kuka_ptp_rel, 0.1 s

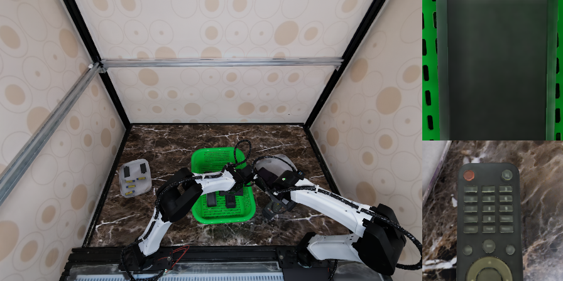R joints 41 74 51 -68 36 92, 212 -252 130, 37 -45 -81, -77 -64 0, 72. L joints -56 124 86 -41 -17 -54, 287 -37 21, 35 0 -94, -1 -100 0, 61. Camera -129 65 881, 65 -1 -76, -1 -100 1

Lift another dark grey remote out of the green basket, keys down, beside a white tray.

R: GRIP(72.0)
L: GRIP(56.7)
